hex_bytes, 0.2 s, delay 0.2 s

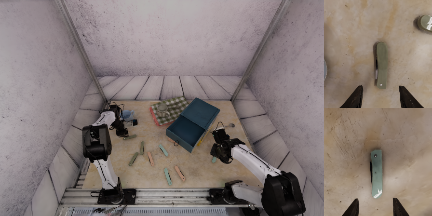R 345 830 343, 13 97 23, 85 1 -52, 46. L -253 833 502, 24 97 8, 30 1 -95, 46. Camera 903, 0 75 66, 100 0 0

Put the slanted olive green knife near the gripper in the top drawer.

8008008008008008008467F37AF923852813821822
